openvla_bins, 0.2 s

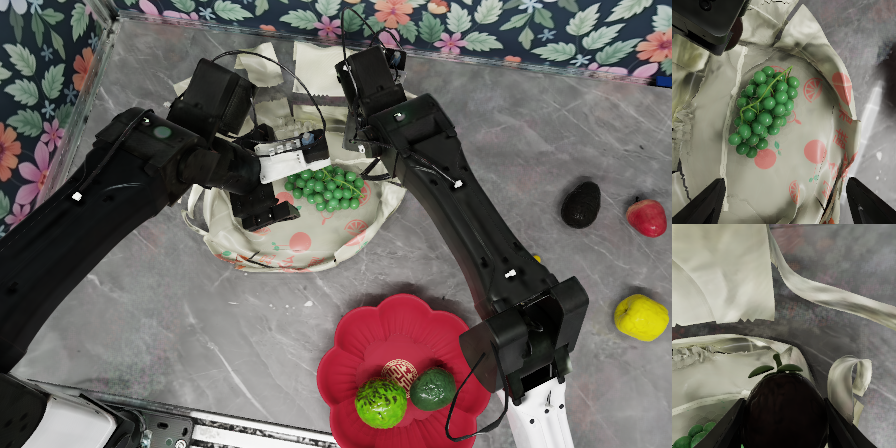R 67 -151 708, 3 -22 97, 98 18 1, 59. L -74 -55 629, 48 12 87, 23 94 -26, 85. Camera 732, -1 -29 -96

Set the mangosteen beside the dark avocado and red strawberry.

164 122 93 131 130 128 50 131 102 142 126 134 161 239
